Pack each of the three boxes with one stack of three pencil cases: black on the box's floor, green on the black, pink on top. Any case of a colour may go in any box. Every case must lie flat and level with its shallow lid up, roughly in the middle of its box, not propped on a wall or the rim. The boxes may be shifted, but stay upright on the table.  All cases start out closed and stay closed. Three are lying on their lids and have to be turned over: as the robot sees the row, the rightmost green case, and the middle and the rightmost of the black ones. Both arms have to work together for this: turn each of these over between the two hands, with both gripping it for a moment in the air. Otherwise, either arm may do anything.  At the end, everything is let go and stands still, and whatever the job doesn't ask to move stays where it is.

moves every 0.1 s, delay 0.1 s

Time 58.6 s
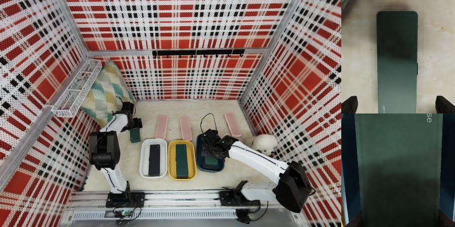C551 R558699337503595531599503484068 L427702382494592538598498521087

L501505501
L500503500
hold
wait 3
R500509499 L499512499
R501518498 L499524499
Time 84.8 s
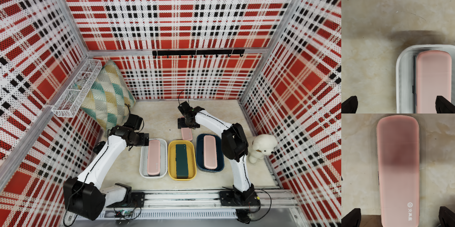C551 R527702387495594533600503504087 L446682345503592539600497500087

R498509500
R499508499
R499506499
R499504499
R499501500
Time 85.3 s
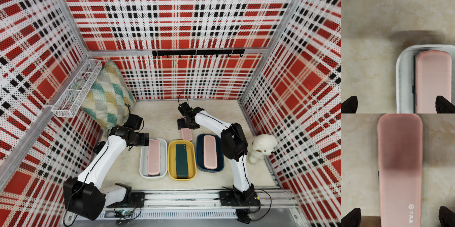C551 R526704387494595532600504506087 L446682345503592539600497500087

hold
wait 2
R501512500
R501524501
R501536501
R500540503
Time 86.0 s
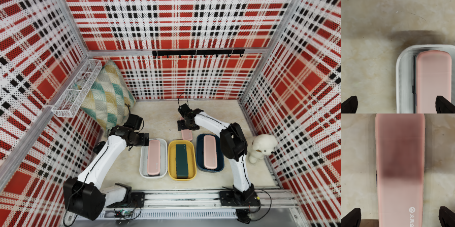C551 R527711386495595530600503506087 L446682345503592539600497500087

R499532505
R497522507503501501500
R496508508504501502500
R496500507504501502500
R498498504
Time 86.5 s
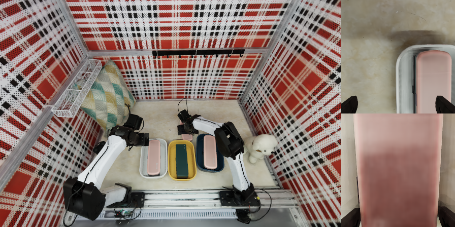C551 R527721386495595530600503506087 L446682345503592539600497500087

R499497503
R500497502
R501498501
R500498501
R501498500
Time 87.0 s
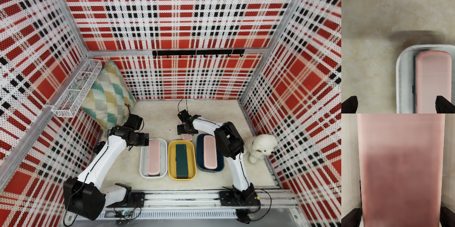C551 R527721387495595531600504506087 L446682345503592539600497500087

R501498500500501499472
R501498501500501499472
R501498500500501499484
R501498501500500500485
R501498500500500500486
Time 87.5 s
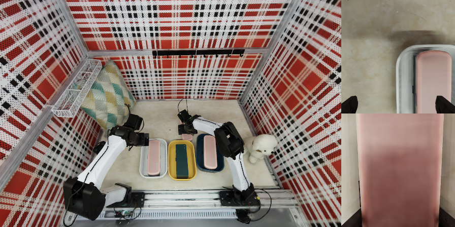C551 R527721387495595532600503506074 L446682345503592539600497500087

R501498500500500500486
R500498500
R500498500
R499481501
R498464503
R496440498
R493423494
R492425468501502501490
R488433444
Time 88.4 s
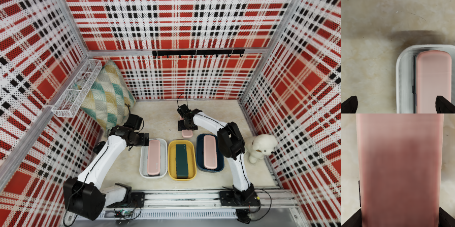C551 R526704387496595532600503504074 L446682345503592539600497500087

R486456421
R487476412498502500490
R490490414498504499490
R490492419499506500490
R490491422501507501490
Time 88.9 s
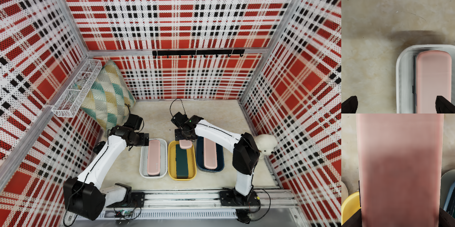C551 R519693353496596529600502507074 L446682345503592539600497500087

R490489422502507502490
R493498431502508502490
R495507439502508502490
R501517463502508501490
R503521482502507501490
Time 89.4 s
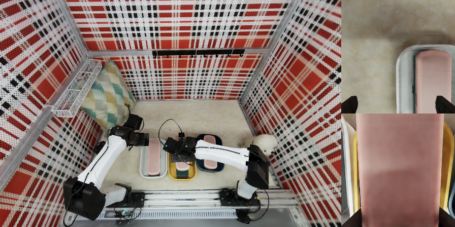C551 R514696324498596529600501504074 L446682345503592539600497500087

R502511498503506502490
R498502504503504503490
R497497505503502503490
R498498504503501502490
R499498503503501502490
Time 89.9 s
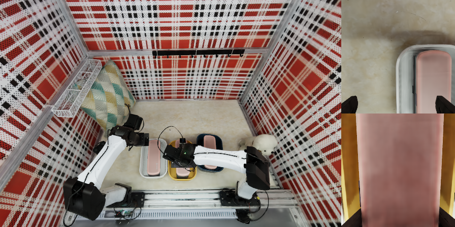C551 R515698323498595530600502501074 L446682345503592539600497500087

R499498503
R500498503
R500498501
R501498500
R501498500
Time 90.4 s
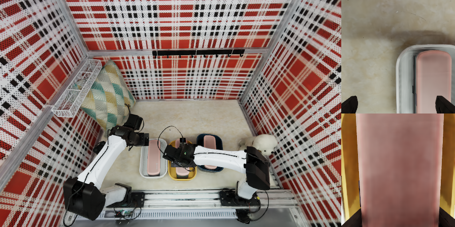C551 R515698324498595532600503499074 L446682345503592539600497500087

hold
hold
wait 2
R499509500500499501490
R499518500
R499523500501499501490
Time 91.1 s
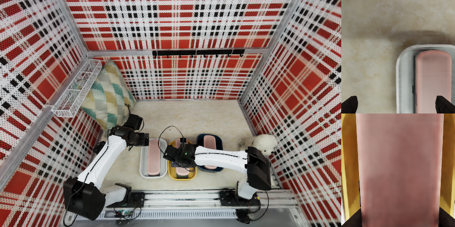C551 R515700324497595532600504499074 L446682345503592539600497500087

R497523500
R495518501
R494515502
R495511502
R496509501
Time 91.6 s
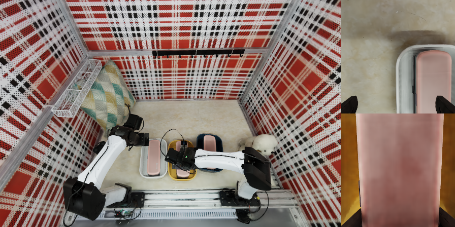C551 R515705324495594534600506499074 L446682345503592539600497500087

R498508500
R499508499
R500509499499499497490
R500508499499499497490
R500508499
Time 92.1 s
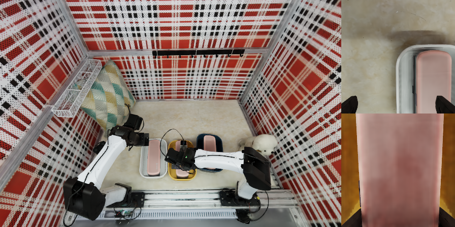C551 R515706324495594534600505499074 L446682345503592539600497500087

R500505499
R499502499500499500515
R499502499500499500515
R499502499500499500512
R501502499
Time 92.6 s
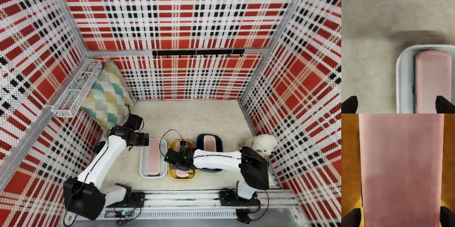C551 R514707324495594534600505500087 L446682345503592539600497500087

R501501498
R501501499
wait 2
R499481501
R496463502
R513446510
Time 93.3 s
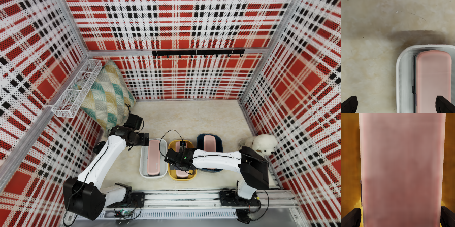C551 R514704324496594533600504500087 L446682345503592539600497500087

R534438516
R561449519
R571458520499501500500
R559476511
R545489504497496499500
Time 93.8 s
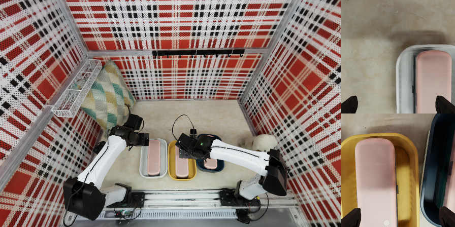C551 R532686334495593537600507496087 L446682345503592539600497500087

R522495499497495499500
R509497497497496501500
R502496496498497502500
R501496496498499502500
R501495497
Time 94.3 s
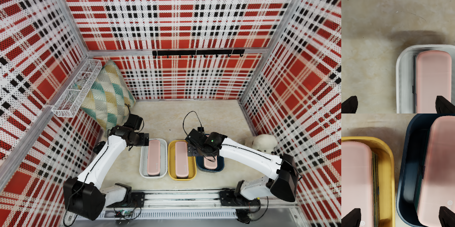C551 R538686334497594535600503500087 L446682345503592539600497500087

R501495497499500503500
R500494498499500503500
R500495499
R500498500
hold
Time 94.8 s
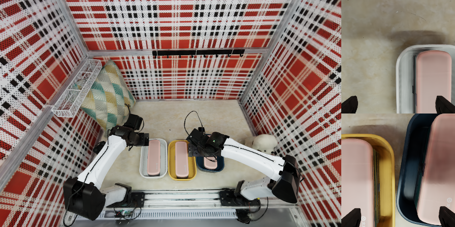C551 R538685333495594533600505501087 L446682345503592539600497500087

R499499501
R499498501
R499498501
R499498501
R499498501
